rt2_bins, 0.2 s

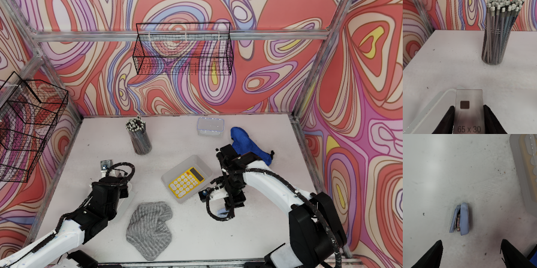R 225 -151 104, -2 21 -98, 96 29 4, 65. L 301 251 148, 88 18 -44, 16 -98 -8, 31. Camera -120 -67 905, 63 0 -77, -2 -100 -1

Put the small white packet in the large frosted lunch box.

0 122 123 117 124 135 123 75 137 86 135 134 139 95 229
